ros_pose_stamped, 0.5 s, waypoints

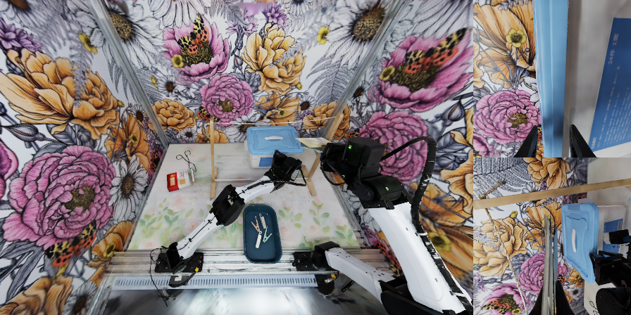R 321 -284 394, 93 -9 -36, -35 9 -93, 8. L 484 -175 177, 98 -3 -18, -18 0 -98, 34. Camera -67 58 795, 65 -1 -76, -1 -100 0
right_pose: {position: {x: 0.3212, y: -0.2842, z: 0.3938}, orientation: {x: -0.537, y: 0.625, z: -0.408, w: 0.393}}
right_gripper: {position: 0.0078}
left_pose: {position: {x: 0.4836, y: -0.1747, z: 0.1766}, orientation: {x: -0.535, y: 0.550, z: -0.460, w: 0.446}}
left_gripper: {position: 0.0336}

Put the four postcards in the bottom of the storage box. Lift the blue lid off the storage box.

right_pose: {position: {x: 0.3210, y: -0.2843, z: 0.3936}, orientation: {x: -0.537, y: 0.625, z: -0.409, w: 0.393}}
right_gripper: {position: 0.0000}
left_pose: {position: {x: 0.4830, y: -0.1746, z: 0.1878}, orientation: {x: -0.535, y: 0.549, z: -0.465, w: 0.443}}
left_gripper: {position: 0.0342}
